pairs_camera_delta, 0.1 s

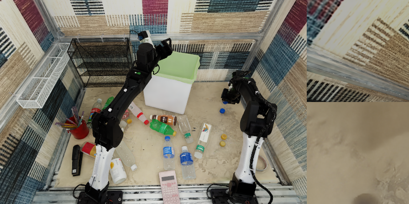R 457 -7 1018, 5 36 93, 92 35 -18, 30. L 43 -279 781, 40 -75 52, 69 -12 -71, 88. Camera 868, -2 -63 -78

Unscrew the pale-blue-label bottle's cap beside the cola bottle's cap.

R: position x=+8 y=+14 z=+19 rotation rx=-1.3 ry=+1.9 rz=+1.8 grip=-7 | L: position x=+2 y=+0 z=+1 rotation rx=+0.1 ry=-0.1 rz=-0.6
